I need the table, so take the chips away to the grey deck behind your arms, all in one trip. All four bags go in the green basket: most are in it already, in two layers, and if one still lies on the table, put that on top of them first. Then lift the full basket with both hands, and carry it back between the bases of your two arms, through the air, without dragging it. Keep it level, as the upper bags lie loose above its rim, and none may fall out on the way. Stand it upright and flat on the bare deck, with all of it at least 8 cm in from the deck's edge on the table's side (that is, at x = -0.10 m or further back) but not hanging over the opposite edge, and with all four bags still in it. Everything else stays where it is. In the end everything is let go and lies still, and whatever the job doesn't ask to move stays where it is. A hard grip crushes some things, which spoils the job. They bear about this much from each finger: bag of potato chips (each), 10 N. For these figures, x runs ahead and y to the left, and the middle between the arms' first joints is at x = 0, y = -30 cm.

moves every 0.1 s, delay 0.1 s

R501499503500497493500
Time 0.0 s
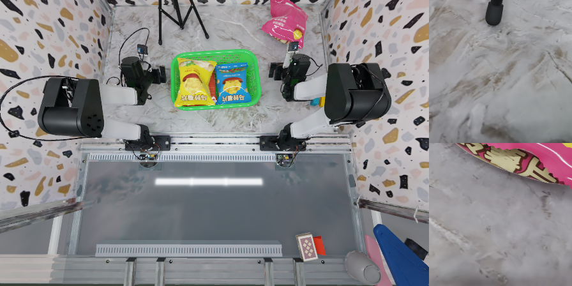C580 R582665371512544589599485494094 L429662369505549587599506491094

R501497507501493485500
R502496510501491478500
R503494513502489475500
R503490516503489473500
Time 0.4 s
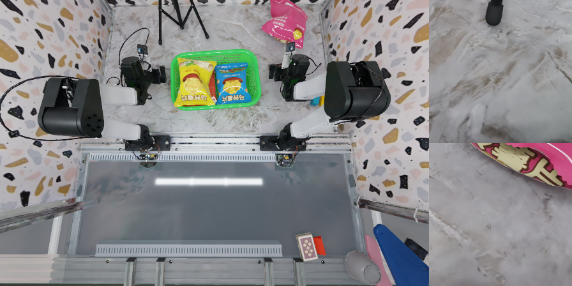C580 R583666371512544589596474501094 L429662369505549587599506491094

R503486518504488472500
R504485519505488472500
R505486518505488472500
R505488517504489472500
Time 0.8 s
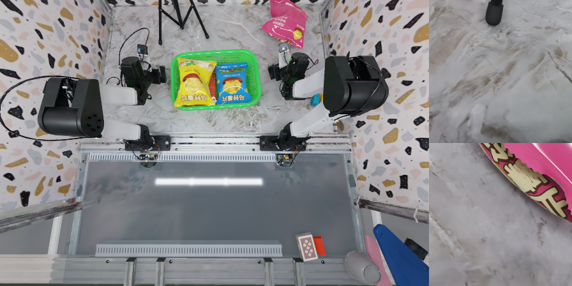C580 R583664375511541591586451512094 L429662369505549587599506491094

R504488517504488472500
R503487517504488471500
R504487517505488472500
R503487517504487472500
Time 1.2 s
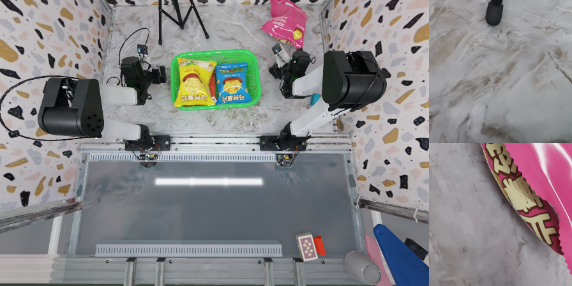C580 R585663379511537592569430520094 L429662369505549587599506491094

R502488517504487472500
R501487517504487472500
R501489517504487472500
R501490516504487474500
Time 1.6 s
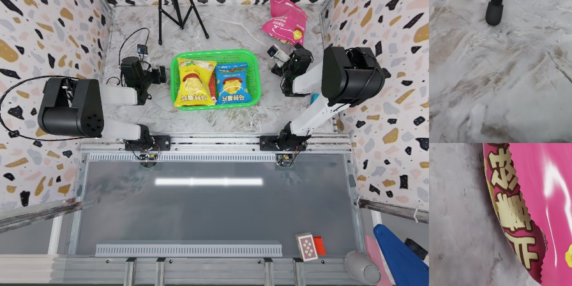C580 R586660383509534594546415526094 L429662369505549587599506491094

R501490515504488475500
R500491513503490479500
R499491512503490480500
R500491512503490479500
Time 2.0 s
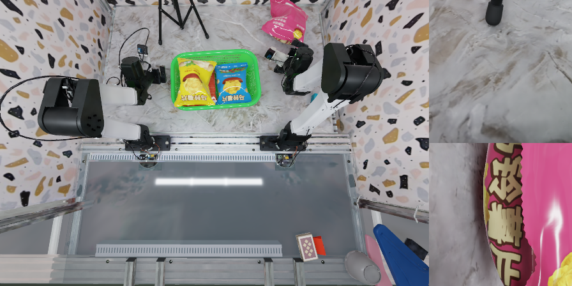C580 R586658386507531595523407529094 L429662369505549587599506491094

R501493511503491482500
R501495509502493487500
R500496507502496492500
R499496505502497496500
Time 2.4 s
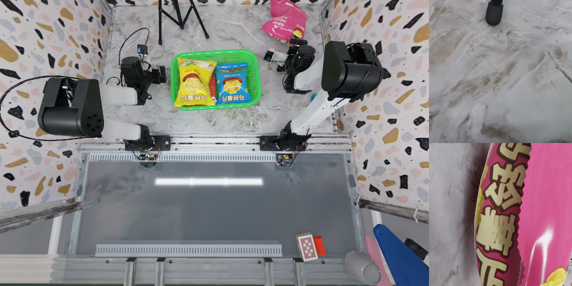C580 R586657388504530595506405530094 L429662369505549587599506491094

R499497504502498498500
R499497504
R500498504
R500498504
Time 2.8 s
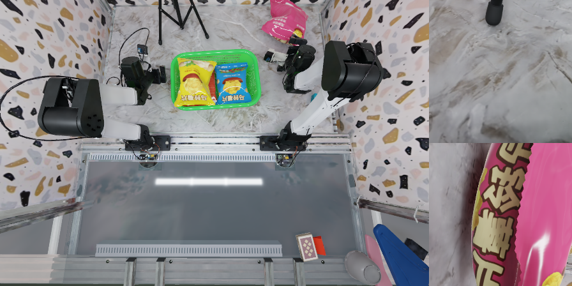C580 R586657389503530595504405529094 L429662369505549587599506491094

R501498503
R501498501
hold
hold
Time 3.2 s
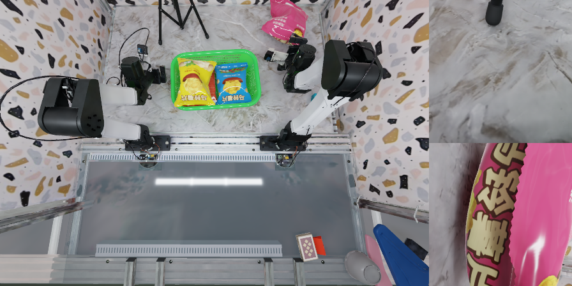C580 R586656389503528596503404528094 L429662369505549587599506491094

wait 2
R502497511503501504500
R503494523506502507500
R504497535505502507500
R503500536504502506500
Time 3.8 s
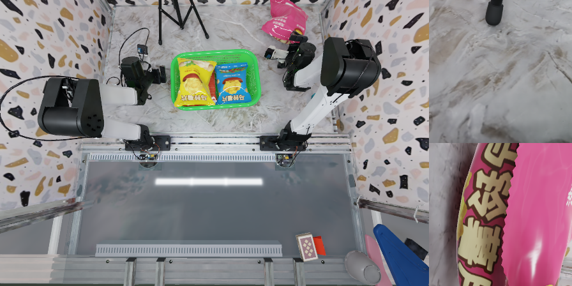C580 R587656394503526597505403526094 L429662369505549587599506491094

R502502528502501504500
R501506521500501504500
R501507518499501503500
R501507517499501503500
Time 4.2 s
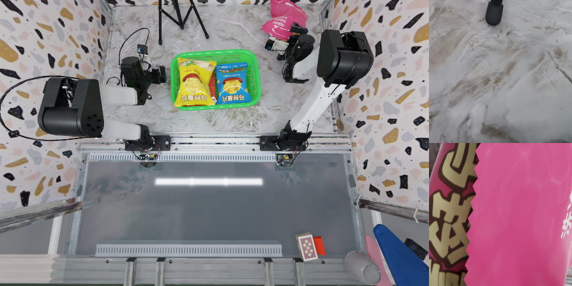C580 R588655404503522598507403522094 L429662369505549587599506491094

R501508514498501503500
R500507508498501503500
R500507507497501503500
R500507507498501503500
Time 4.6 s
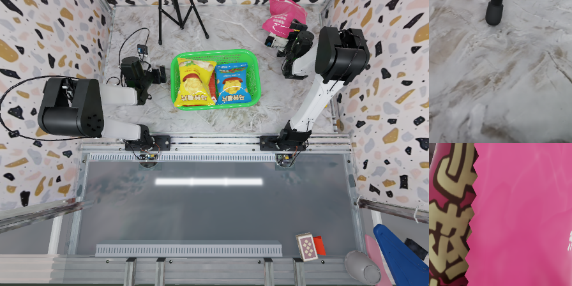C580 R588656408503521598507403521094 L429662369505549587599506491094

R500508509498501502500
R500508509498501502500
R500507508498501502500
R500506506498501502500
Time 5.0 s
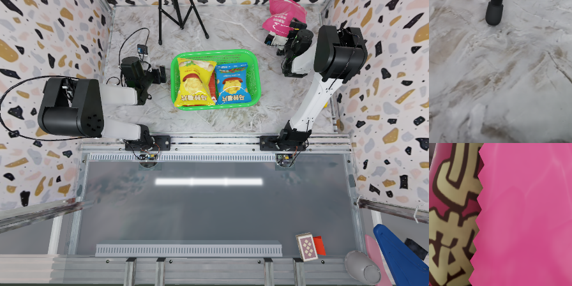C580 R589657411503521598508403521094 L429662369505549587599506491094

R499506503498501502500
R499505501498501502500
R499505501498501502500
R499505501498501502500
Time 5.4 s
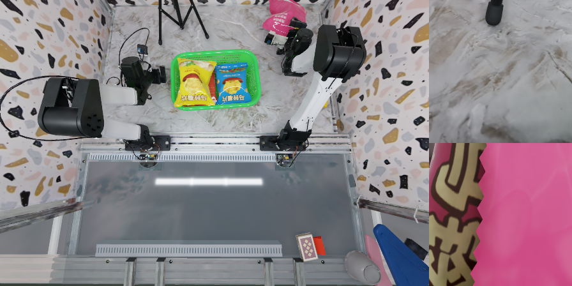C580 R589657412503521598508403521094 L429662369505549587599506491094

R499505500498501502500
R499505500498501502500
R500504499
R500503500
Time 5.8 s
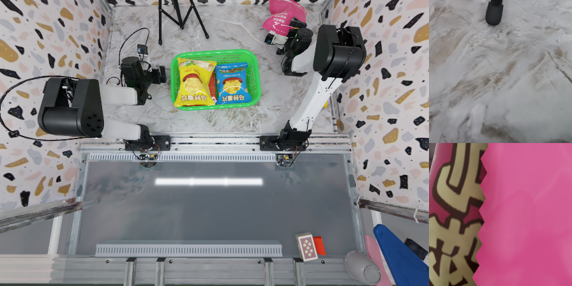C580 R589658412503522597509403522094 L429662369505549587599506491094

R500502500
hold
hold
hold
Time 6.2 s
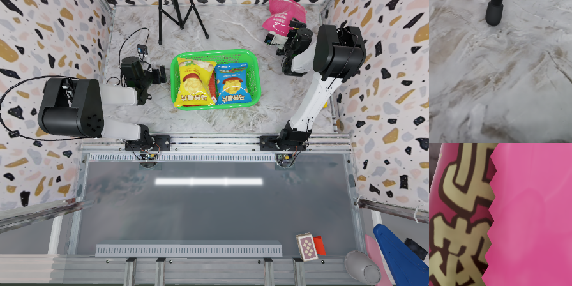C580 R589659412503523597510403523094 L429662369505549587599506491094

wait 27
L500500500500500500495
L500500500500500500495
hold
hold
hold
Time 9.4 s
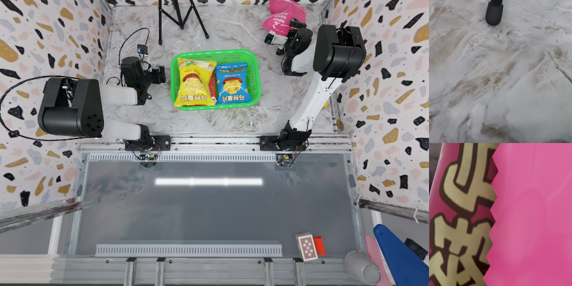C580 R589659412504523597510403523094 L429662369505549587599506491090

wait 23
R500498501502500500495
R500496502505500500495
R500497502505500500500
R500497502503500500500
R500496501
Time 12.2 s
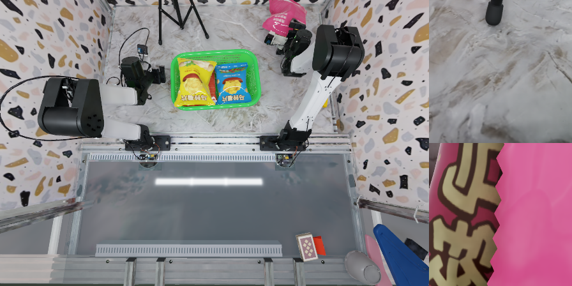C580 R589659413504521598510403520089 L429662369505549587599506491090

R500496501
R500496501
R500496501
R500496501
R500497500
R500497500
R500497500
R500498500
R500498500
R500498500
R500498500
R500498500
R500498500
R500498500
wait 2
R500497500501500500505
R500497500501500500505
R500497500501500500496
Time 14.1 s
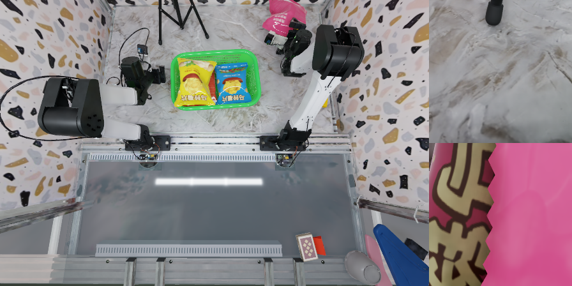C580 R589658413504520598509402520092 L429662369505549587599506491090

R500497500501500500495
R500498500
R500498500
R500498500
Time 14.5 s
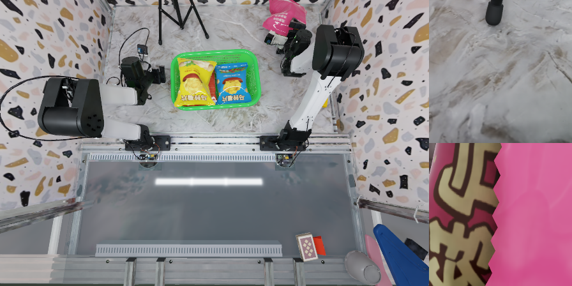C580 R589658413504519598509402519088 L429662369505549587599506491090

R500498500
R500498500
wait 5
R500497499 L500500500500500500504
R500495499
R500493498 L500500500500500500496
R500494496 L500500500500500500495
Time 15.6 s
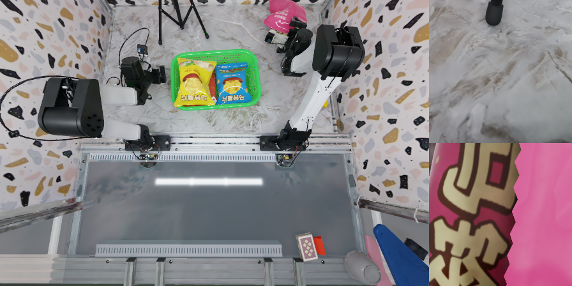C580 R589656413504518598509402517088 L429662369505549587599506491092

R500497495
R500503495496500500500
R500509495495500500500
R500513496494500500500
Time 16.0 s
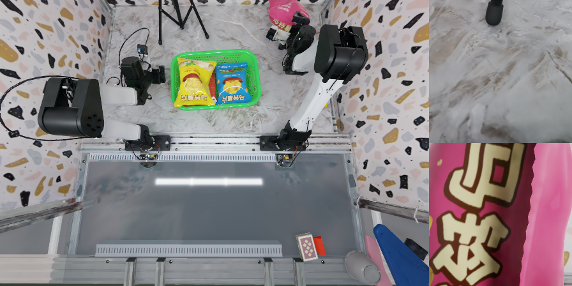C580 R589650413504514599509401514088 L429662369505549587599506491088

R500515496494500501500
R500514496494500501500
R500513496495500500500
R501511497496500500500
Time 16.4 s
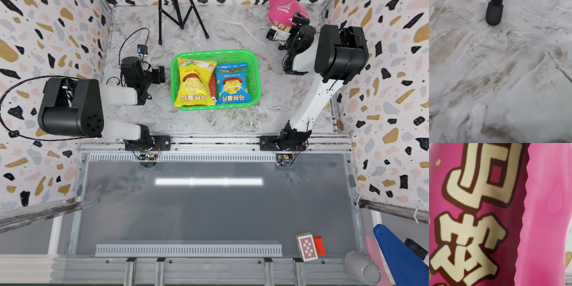C580 R589651412504516599509402516088 L429662369505549587599506491088

R501507498497500500500
R501504499
R501502500
hold
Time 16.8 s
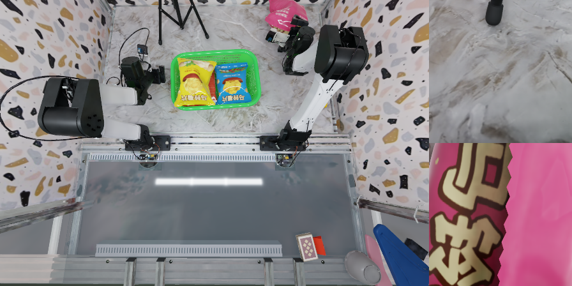C580 R589654412504519598509402519088 L429662369505549587599506491088

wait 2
R500503501
R500506502
R500508503
R501511504
R500511504
R500514504500500500506
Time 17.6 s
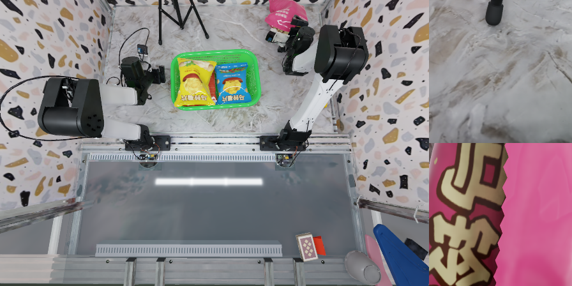C580 R589654412504520598509402519088 L429662369505549587599506491088

R500514504501500500506
R501511504
R501508504
R500505504
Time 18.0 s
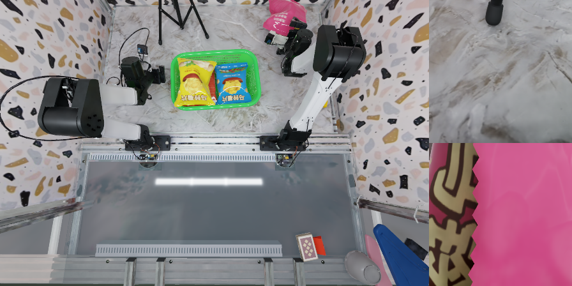C580 R589657412504520598509402520094 L429662369505549587599506491088

R500506504
R500506504
R501506503
R500505503
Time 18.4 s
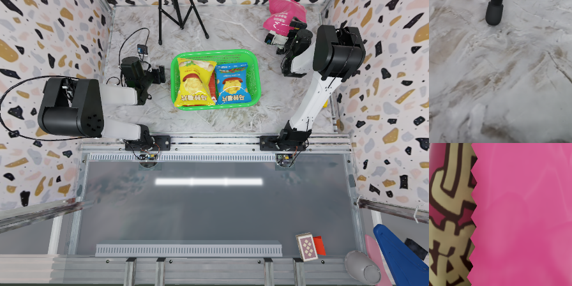C580 R589657412504519598509402519094 L429662369505549587599506491088

R500503502
R500501502
hold
hold
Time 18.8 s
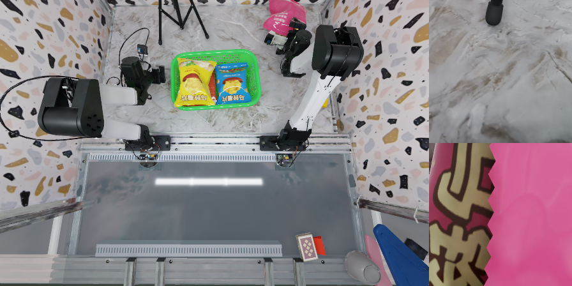C580 R589658413504518598509402518094 L429662369505549587599506491088

hold
R500502499
R500502499
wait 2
R500501502
R500501504
R500501504499500500495
R500501503499500500495
R500502501499500500495
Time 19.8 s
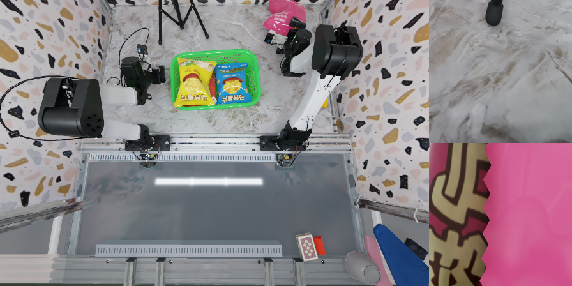C580 R589658414504518598509402518091 L429662369505549587599506491088

hold
hold
hold
hold
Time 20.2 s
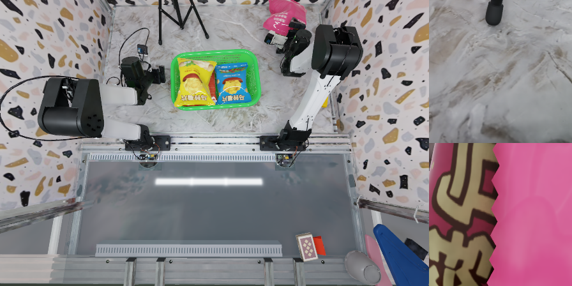C580 R589658414504519598509402518088 L429662369505549587599506491088

hold
hold
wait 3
R500500500500500500506
R500500500500500500506
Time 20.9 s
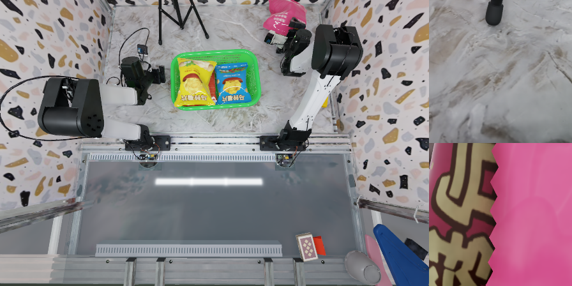C580 R589658414504519598509402518089 L429662369505549587599506491088

hold
hold
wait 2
R500500499499500500495
R500500499499500500495
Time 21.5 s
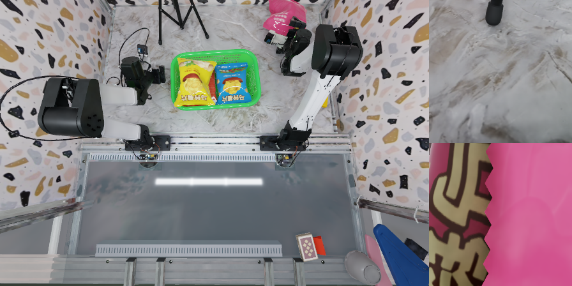C580 R589658414504519598509402518092 L429662369505549587599506491088

R500501499499500500495
hold
hold
hold
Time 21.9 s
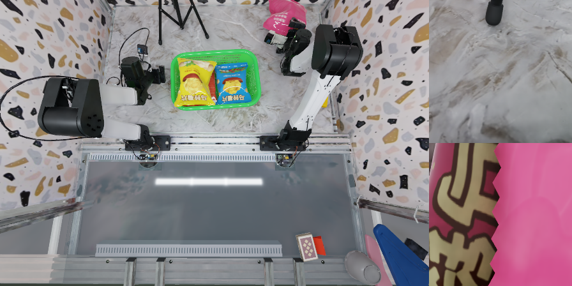C580 R589658414504519598509402519088 L429662369505549587599506491088

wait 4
R500499500500500500505
R500499500500500500506
hold
R500497500
R500497500
